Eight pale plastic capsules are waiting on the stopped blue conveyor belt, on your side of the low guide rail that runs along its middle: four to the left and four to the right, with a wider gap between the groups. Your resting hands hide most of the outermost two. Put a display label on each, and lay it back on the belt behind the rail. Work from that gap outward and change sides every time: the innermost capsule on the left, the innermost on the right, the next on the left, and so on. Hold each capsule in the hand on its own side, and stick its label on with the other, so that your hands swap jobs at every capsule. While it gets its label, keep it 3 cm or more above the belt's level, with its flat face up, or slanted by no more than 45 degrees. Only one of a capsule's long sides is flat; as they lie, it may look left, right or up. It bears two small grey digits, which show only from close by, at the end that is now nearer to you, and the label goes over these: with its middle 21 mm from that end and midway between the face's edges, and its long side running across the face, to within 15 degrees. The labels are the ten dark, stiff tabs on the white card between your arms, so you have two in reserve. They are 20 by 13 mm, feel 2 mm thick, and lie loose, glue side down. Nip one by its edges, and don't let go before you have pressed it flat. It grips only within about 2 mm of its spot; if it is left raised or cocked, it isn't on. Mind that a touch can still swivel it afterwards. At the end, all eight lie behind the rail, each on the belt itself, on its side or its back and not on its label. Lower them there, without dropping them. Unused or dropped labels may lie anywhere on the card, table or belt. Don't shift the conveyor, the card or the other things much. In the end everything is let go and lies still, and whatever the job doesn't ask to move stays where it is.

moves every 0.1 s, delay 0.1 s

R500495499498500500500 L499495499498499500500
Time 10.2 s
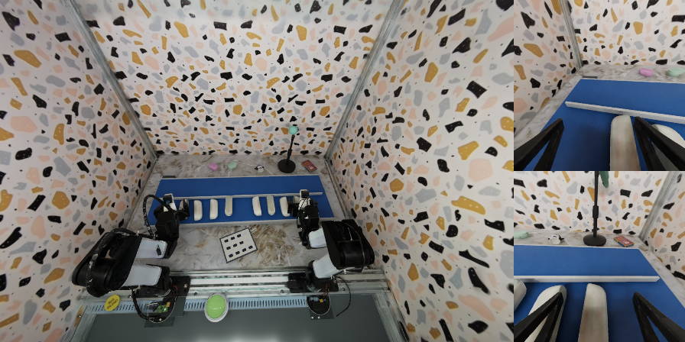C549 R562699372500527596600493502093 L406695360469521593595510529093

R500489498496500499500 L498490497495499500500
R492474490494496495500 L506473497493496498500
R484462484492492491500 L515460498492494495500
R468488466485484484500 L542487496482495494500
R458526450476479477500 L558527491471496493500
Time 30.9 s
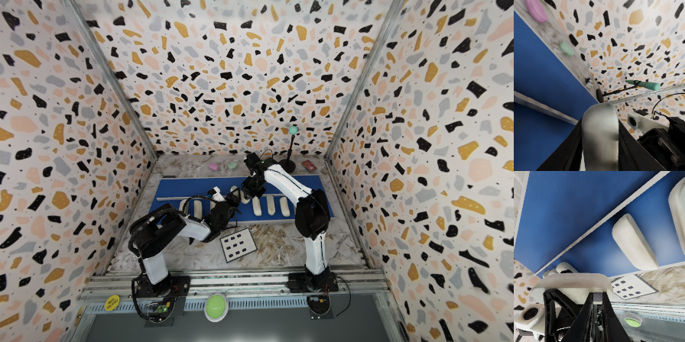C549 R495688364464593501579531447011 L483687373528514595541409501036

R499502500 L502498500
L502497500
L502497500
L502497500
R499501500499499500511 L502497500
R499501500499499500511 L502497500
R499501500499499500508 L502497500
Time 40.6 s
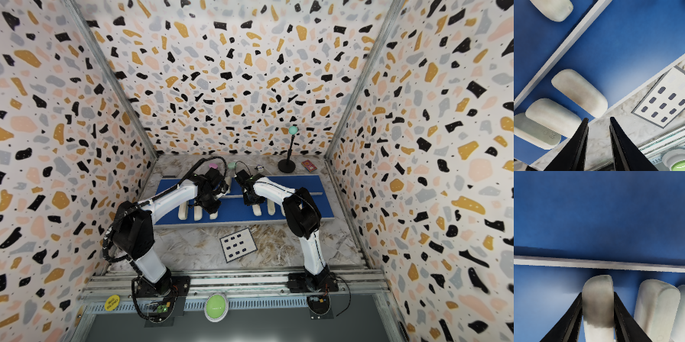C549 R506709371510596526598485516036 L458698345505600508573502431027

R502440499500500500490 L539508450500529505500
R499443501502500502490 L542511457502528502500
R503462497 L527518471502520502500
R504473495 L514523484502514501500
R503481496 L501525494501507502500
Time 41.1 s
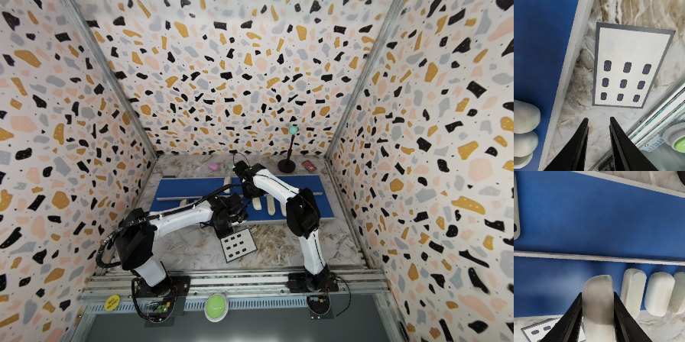C549 R506697372510596526598485515036 L472704324501600501546501411027

R501481498 L497524498500505503500
R500481500503500502490 L499517501500504503500
R499480500503500503490 L501513502501504503500
R499481501503500503490 L501507504501503502500
R499483501503500503490 L501504506
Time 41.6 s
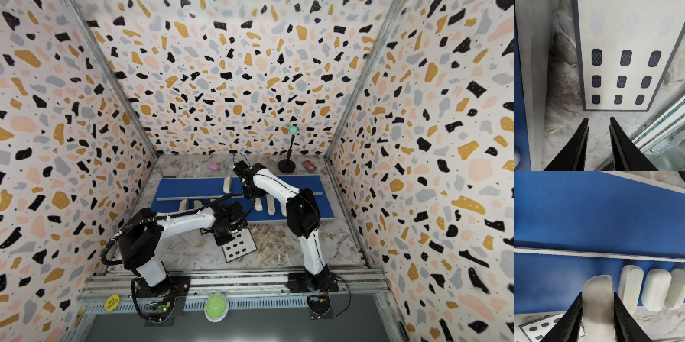C549 R506696371512596524598484515036 L470712321497600499542500409027

R499486501503500502490 L501502507
R499491500 L501502507
R499496500 L501502507
L500502507
L501501507
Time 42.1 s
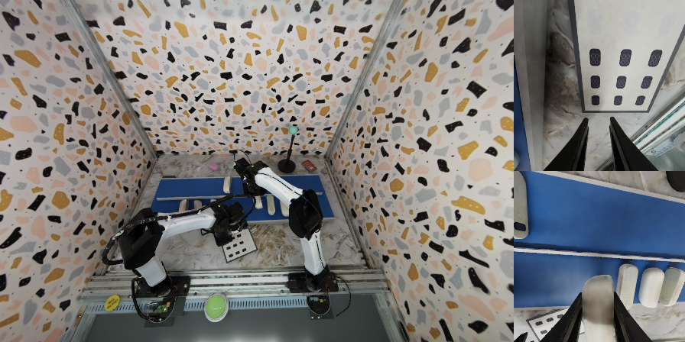C549 R506692372510596527598486515036 L470713321497600499541500409027

L502499506
L503497505
L503497504
L503497503
L501498502
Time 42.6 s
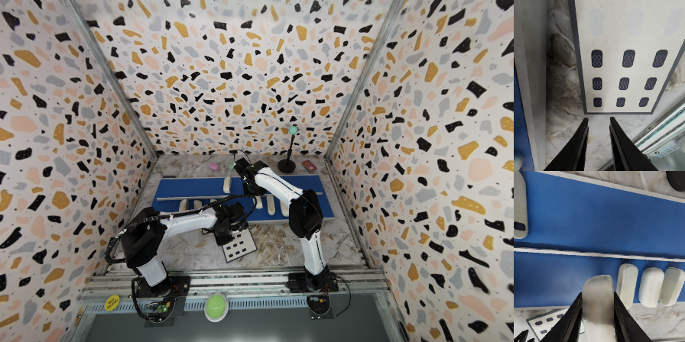C549 R506692371510596527598486515036 L470713322496600500539501408027

hold
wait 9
L503504501501500499500
L506508503501501498500
L506510503
L505511502
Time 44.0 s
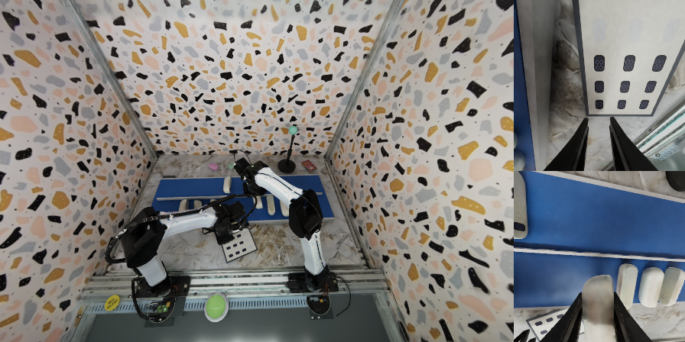C549 R506692372510596527598486515036 L471713323497600501539502408027

L503512500
L501512499
L500513498
L498514497
L497514496
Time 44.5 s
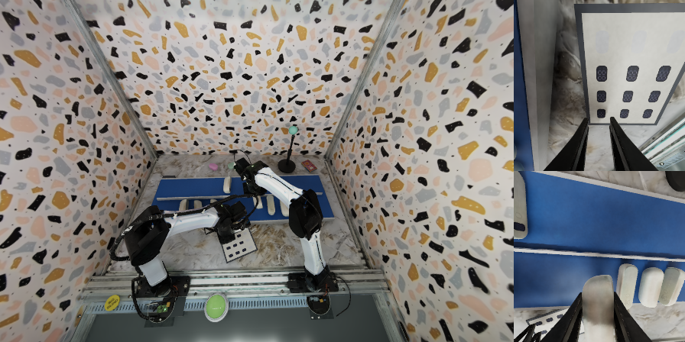C549 R506692372510596527598486515036 L473715324499600502539502408027

L496513496
L496512496
L496511496
L496512495
L496512495
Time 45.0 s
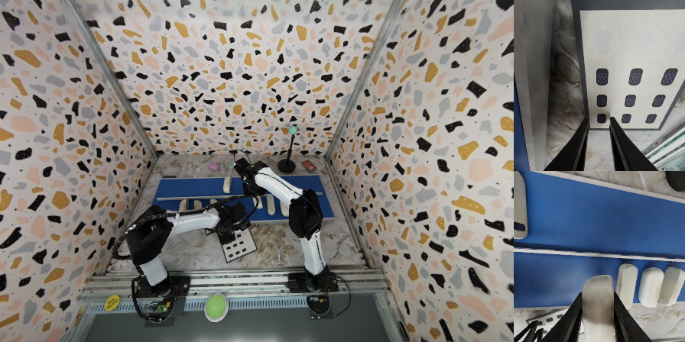C549 R506692372510596527598486515036 L473717324499600502539502408027

L495511495
L495510495
L495509495
L495508495
L495508495
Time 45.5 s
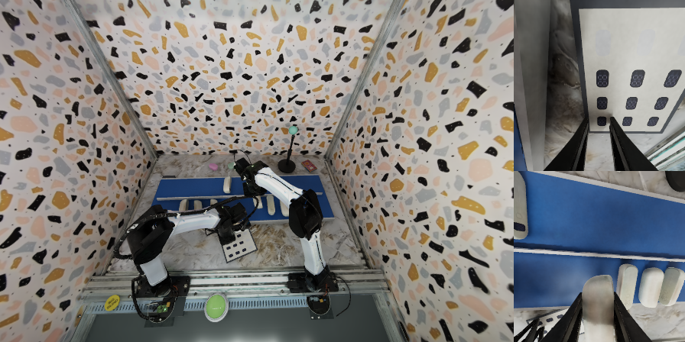C549 R506692372510596527598486515035 L473718325499600502539503408027

L495508495
L496507496
L498504497
L499503498
L499503498
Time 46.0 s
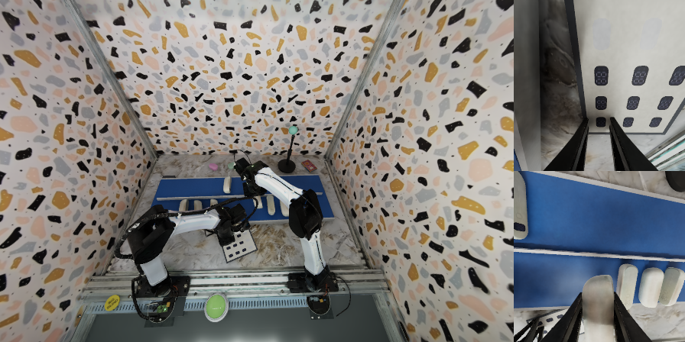C549 R506692372510596527598486515035 L472719324498600502539502408027

R500499502502495499490 L499503498500500500481
R499498504505490498490 L499503498500500500481
R497494507512477495490 L498503500501500500489
R497490507517466492490 L497502501
R494479507523457490490 L497494501
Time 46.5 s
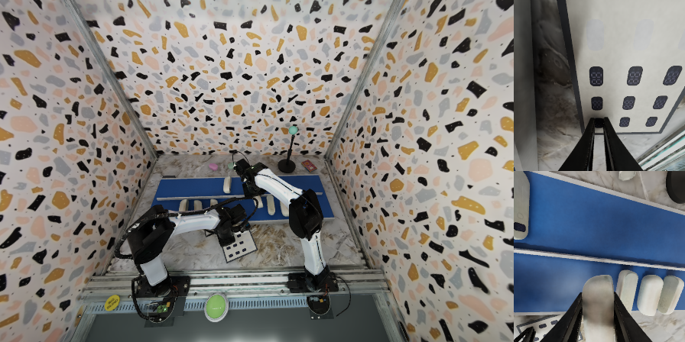C549 R506694373510594532595482524035 L473719323499600500539500408011

R489467512528451491490 L497486501
R485462515531448491490 L497478501501500501505
R484463515532447491490 L498471502
R483466511531448490490 L496462505501494499500
R482468507531448490490 L494455508500489496500
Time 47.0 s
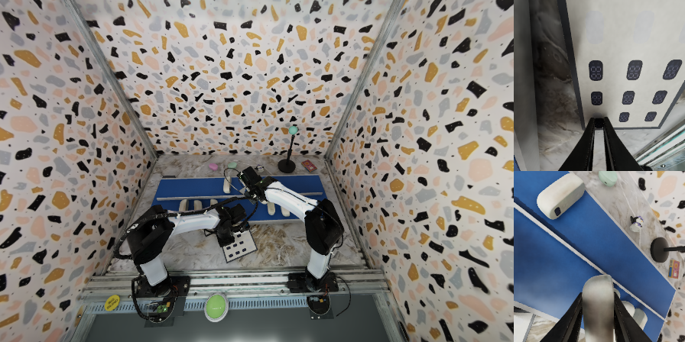C549 R505689373494582556565461565035 L472718322497600499539500408011

R487466509532455489490 L480450516496472493500
R496463513534463489490 L467449521493456490500
R495457512539472489490 L461448523489443488500
R489453508543477489490 L461447520486437487500
R471459493545477488490 L480445519484433487500
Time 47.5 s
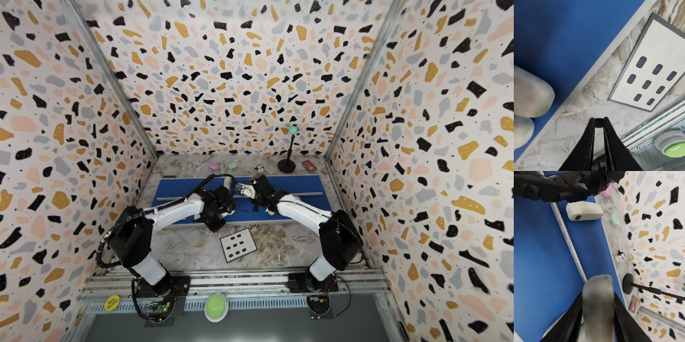C549 R505685374476565572523431569035 L460704332506600496575493435011

R457465481545476487490 L496444519482430488500
R449472471544475486490 L527444520483437489500
R451473468544476487490 L550448521481444490500
R457483470540479488490 L563454528486455489500
R460496469534480487490 L567457532491462487500
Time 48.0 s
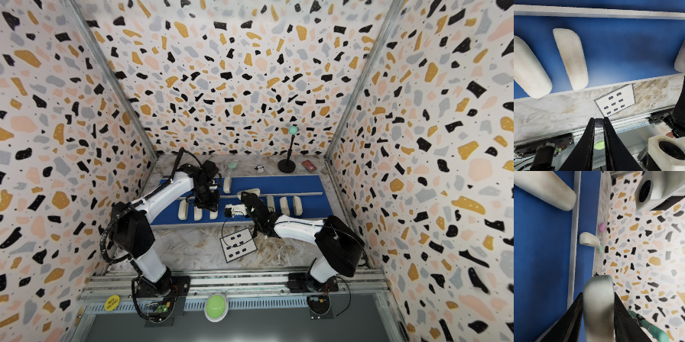C549 R489684363458538583485407535035 L463685347524597495597477507011

R468506473526484488490 L558467521494472489500
R475509476520486491490 L549476509495481491500
R484503484515491496490 L534487496495489494500
R490500489511494499490 L525491491496494496500
R495492495508497502490 L515491493497496497500
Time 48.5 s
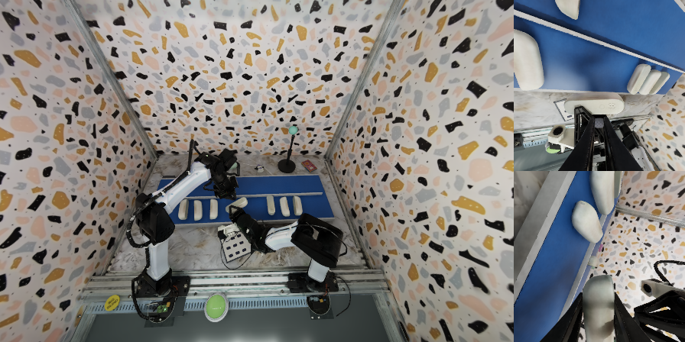C549 R478694352447530579462408510035 L482678356533595499589469533011

R498488498506498503490 L510490496498497497500
R500488498505498504490 L507490498499498497500
R500489498505499504490 L506490497499499497500
R500489498504499504490 L506490497499500497500
R500490498504499504490 L506489497500500497500
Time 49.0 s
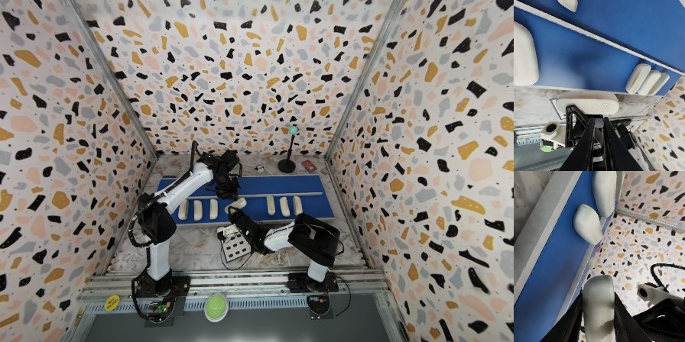C549 R477694351446528580461408506035 L484678355533594499588470536011

R500491498503499504490 L505491496500500497500
R499491499503499503490 L504495496
R499492500502499503490 L502496496
R499494500 L500496498
R500497499 L500496499
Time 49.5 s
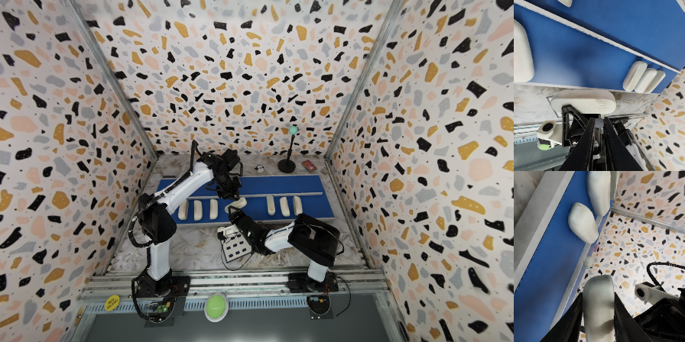C549 R478692351445524580464407503035 L485676355535594498588468536011

L499497500
L500497500
L500497500
R499498500 L500497500
L500497500
L500497500
L500497500
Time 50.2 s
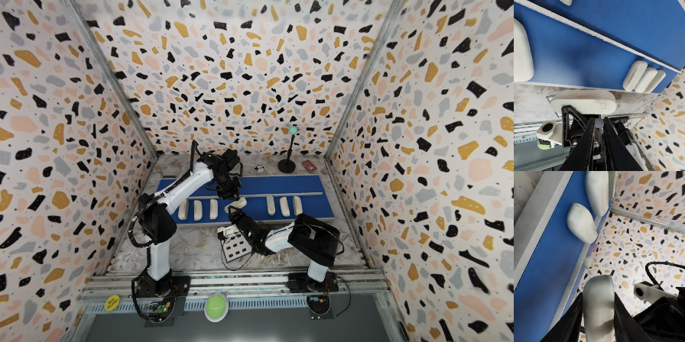C549 R478692351444524580464407503035 L485676355535594498588468537011

L500497500
L500498500
hold
hold
hold
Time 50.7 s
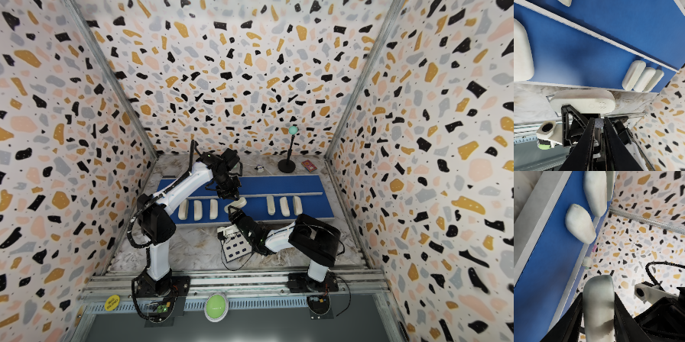C549 R477691351444523580465406503035 L485675354535594498587468536011

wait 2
L501501502
L502502503501499501500
L504502504
L505503505
L504505507
L504506508
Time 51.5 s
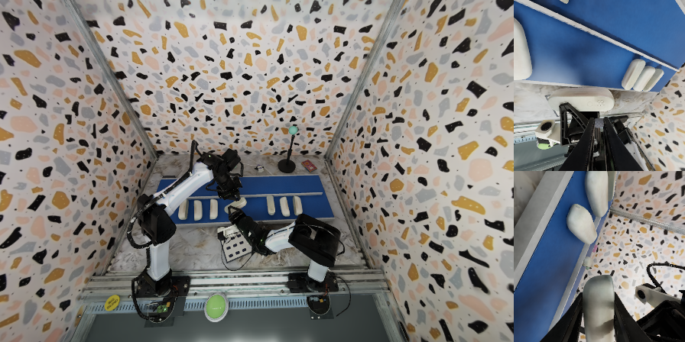C549 R477692351444524580464407503035 L486675354536593498587467536011

L503508508
L503509507
L503509507
L502510506
L501511506
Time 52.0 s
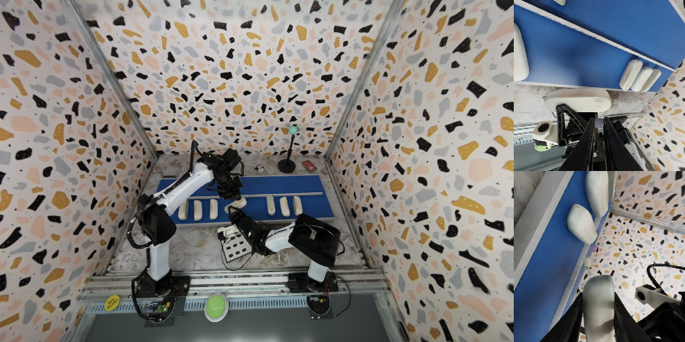C549 R477692351444524580464407503035 L487675354537593500587466536011

L501511506
L501512505
L501512505
L500513505
L500513505
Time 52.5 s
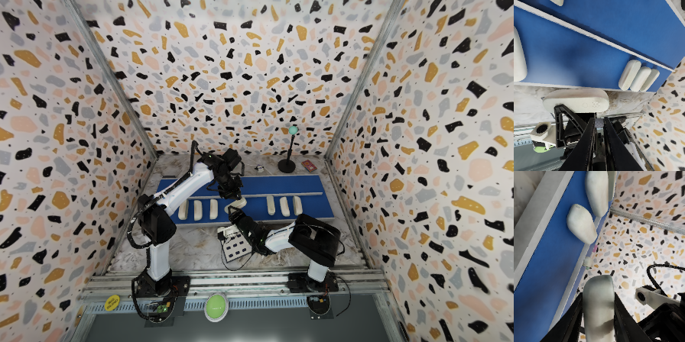C549 R477692351444524580464407503035 L488675355537593500587465536011

L500514504499499503500
L500514504499499503500
L500516504499499503500
L500517504498499503500
L500519503498499503500
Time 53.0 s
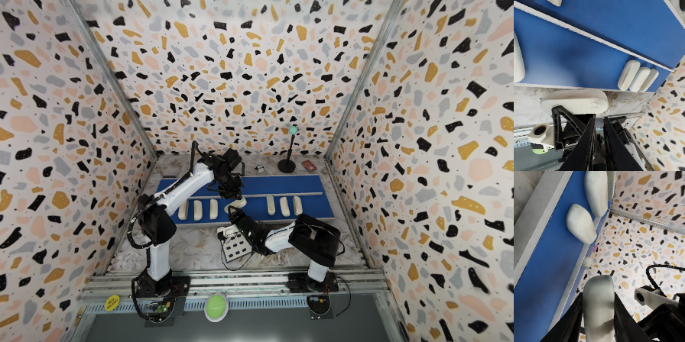C549 R477692351444524580464407503035 L488675355537593501587465535011

L501520503499499503500
L502522503499499503500
L503520504499499503500
L503517505
L502518505
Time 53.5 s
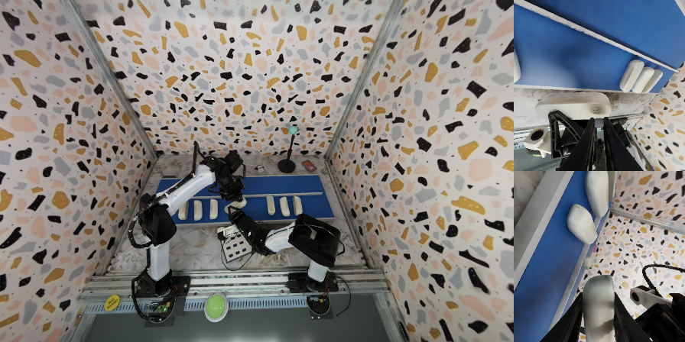C549 R477692351444524579464407503035 L489678355537593500587465535011

L500518505499499503500
L499517506499499503500
L499515507500499503500
L499515507500499503500
L499514507500499503500
L498515507500499503500
L498514507500499503500
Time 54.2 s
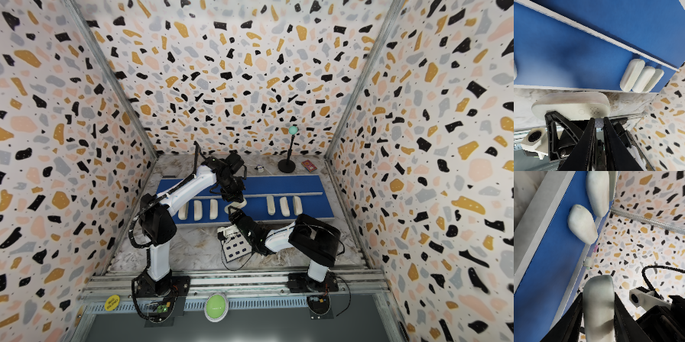C549 R477692351444524579464407503035 L490679354537593499587465535011

L499513506
L499510507
R499496500 L498508505
R499496500 L498507505
R498495500 L498506504
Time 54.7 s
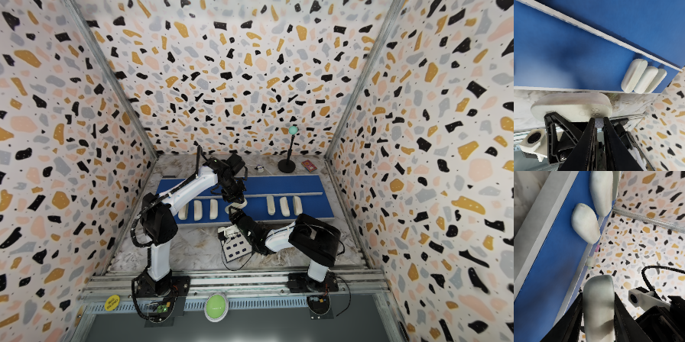C549 R478693351445526579463407505035 L491681354537593499587466535011

R498494500 L498505504
R498495500 L498506504
R498494500 L498506504
R498495500 L498506504
R498495500 L498505504
R498495500 L498503501
R498495500 L497501497
R498495500 L497499494
R499495500 L497497492
R499495500 L496493495
L494489496
L492487496
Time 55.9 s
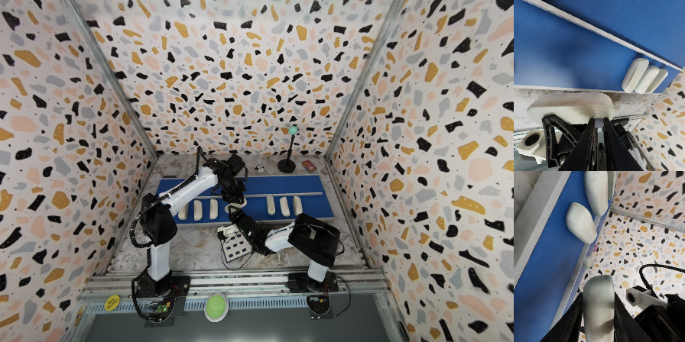C549 R478692351445524580465406504035 L491681353536593499587466535011

L491484496
L491481496
R500503499 L491480496
R501506499498500498490 L490482498
R502509499497500497490 L490484500
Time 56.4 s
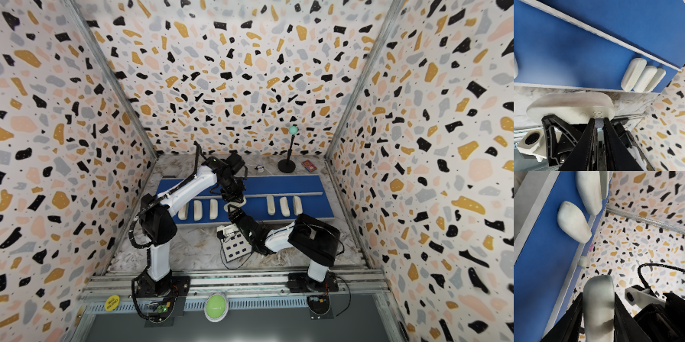C549 R477689351443520580467406500035 L490679353536593499588467535011

R503511499496501496490 L491487503
R503513499496501496490 L491488506
R504513499496501496490 L491489507
R504512499496501496490 L491489508
R503511499496501497490 L491489508
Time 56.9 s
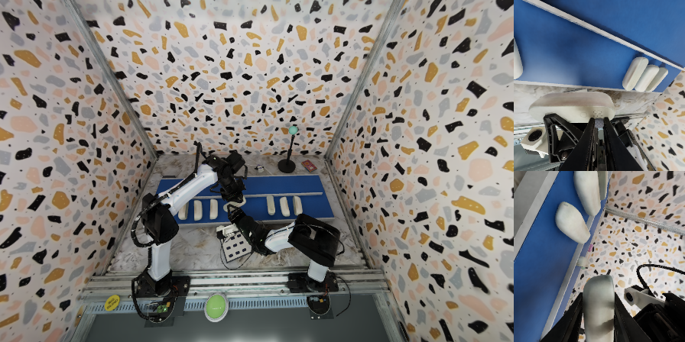C549 R477689351443520580467406500035 L489678353534594497588469535011

R503508500497501498490 L492488509502498499500
R502505500 L493487507502499498500
R502504500 L494486507503499498500
R502503500 L494485507503499498500
R502503500 L493485507503499498500
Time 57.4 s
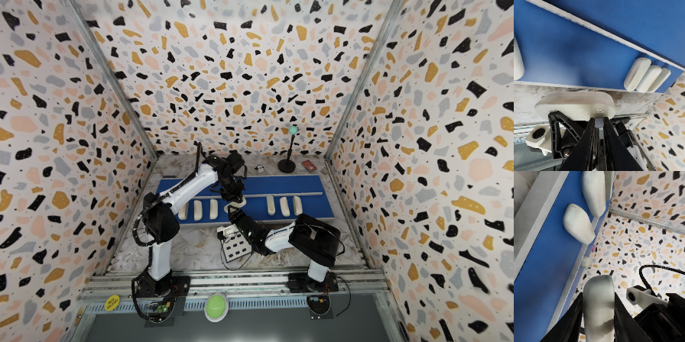C549 R477691351444523580465406502035 L489679353534594496588470536011

R502504500 L494486507503499498500
R502506500 L494489507503498499500
R501504500 L498494500
R502503501 L506497489499503499500
R502503501 L508497487498503499500
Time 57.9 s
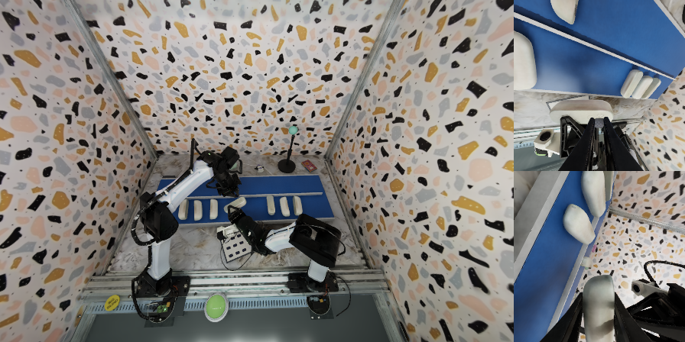C549 R477691351444523580465406503035 L485676359534594502587468538011

R501503501 L507497488498503499500
R501503500 L504497490
L501497493
L500497495
L500497496
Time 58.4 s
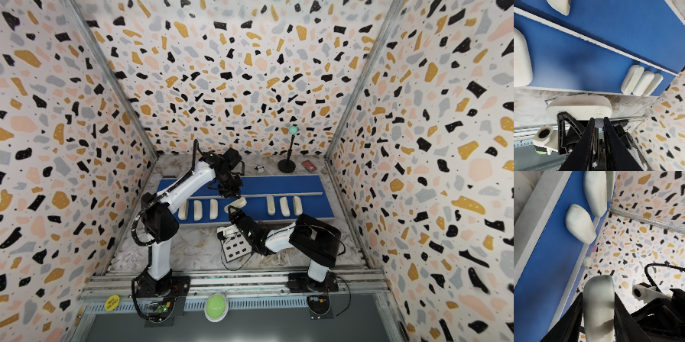C549 R477691351444524580465407503035 L486676357534594500588468536011

L500497497
L500498498
hold
hold
hold
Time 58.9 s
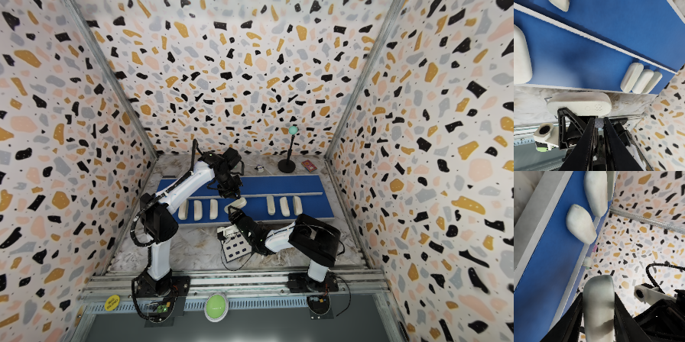C549 R477692351444524580465406503035 L487675356535594500587468536011

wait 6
L500503500
L501504500
L502505500
L503505501
L503504502
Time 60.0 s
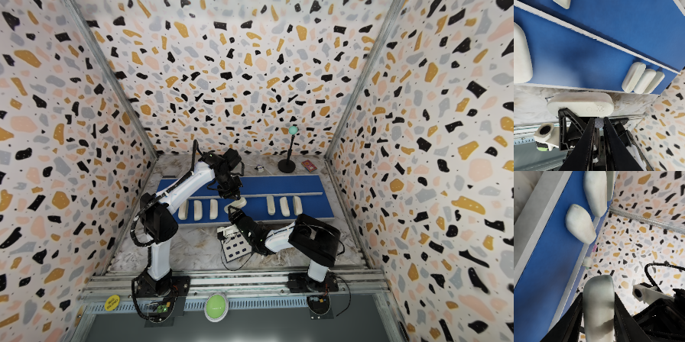C549 R477692351444523580465406503035 L486677355534594498588469536011

L503503503
L503501503
L503501502
L503501502
L502501502
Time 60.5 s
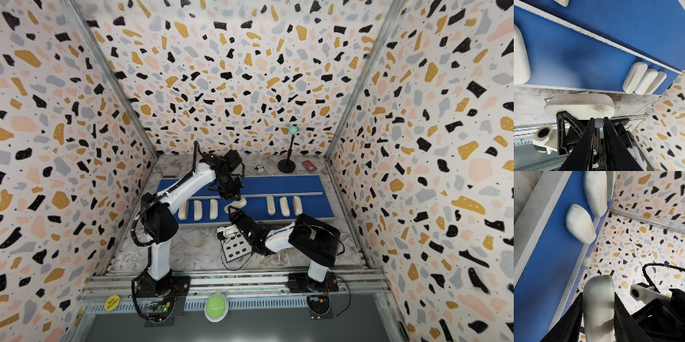C549 R477692351444523580465406503035 L487678355534594498588469536011

L502500503
L502500503
L502500503
L502500502
L502501502
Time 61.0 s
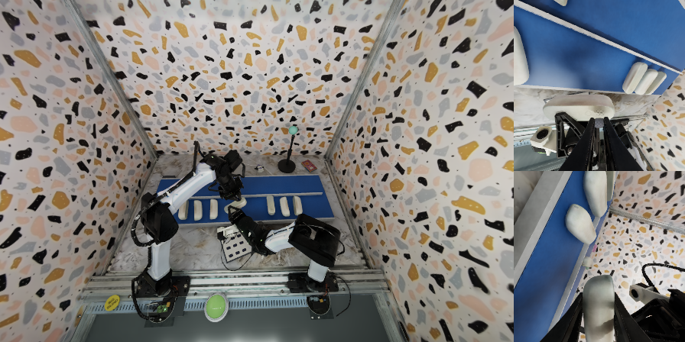C549 R477692351444523580465406503035 L487678356534594499588468536011

L501502501
L501502501
L501503501
L502505500
L502507500
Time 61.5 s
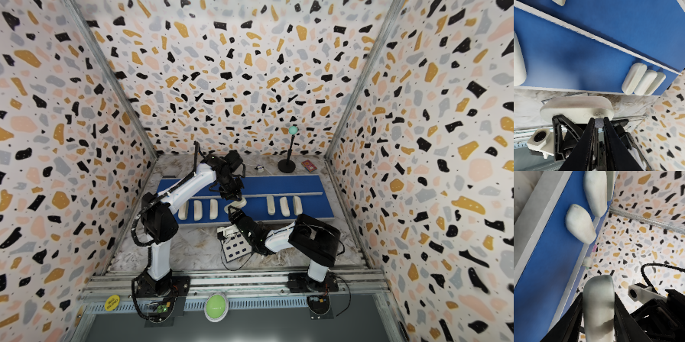C549 R477692351444523580465406503035 L488679356535594499588468536011

L503508500
L503507500
L503507500
L502507500
R499498500 L502505500
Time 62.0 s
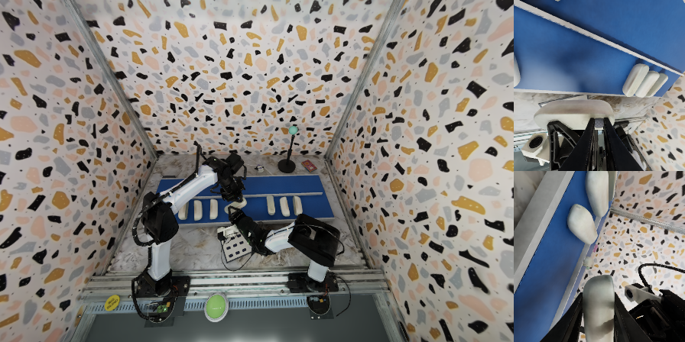C549 R478692351445524580464407503035 L489682356535594499587468536011

R499497500 L501504500
R499496500 L501503500
R498496501 L501503500
R498496500 L501503500
R498496500 L501503500
R498496500 L500503500
R498496500 L500503500
R498496500 L500503500
R498495500 L500502500
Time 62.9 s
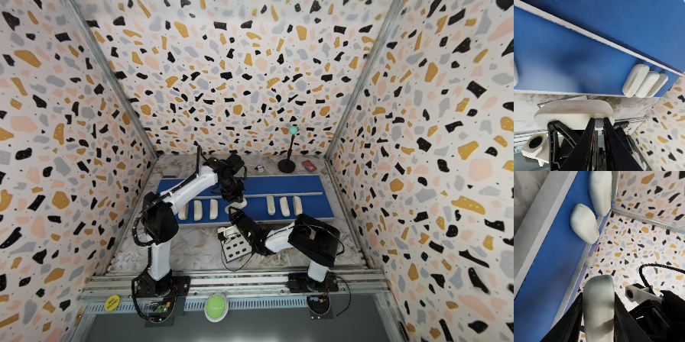C549 R478693351445525580463407504035 L489682356535594500587467536011

R498495500 L500502500
R498495500
R498495500
R498495501
R498496501
R498496500
R498496500
R498496500
R499496501
R499496501
R499496500
R498496500
R498496500
R499496501
R499496501
R499496501 L500501500500500500514
R498496500 L500501500500500500511
R498496500 L500501500500500500507
R497496499
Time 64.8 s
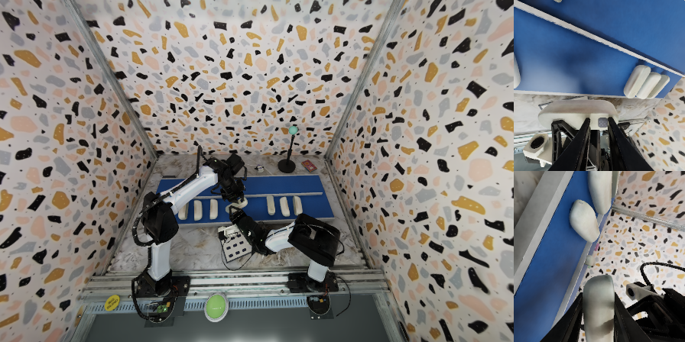C549 R479693351446525580464407505035 L489683356534594500588468536022

R497497499
R497496499
R497497499 L498491499499500499511
R498497499 L495482499499500499511
R497497499 L492473499500500498507
R498499498 L491466500
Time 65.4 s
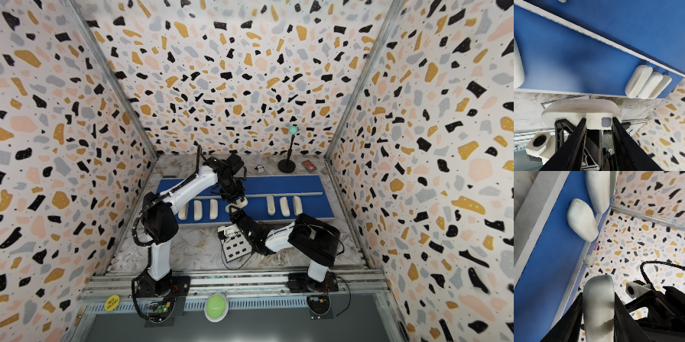C549 R478691352446523581465406503035 L488682356533594500588470537033

R501506498 L492473500
R505512498497500496490 L494480499
R509517500496502494490 L494486499
R511517502496503494490 L494488500
R510518501496503494490 L495488501
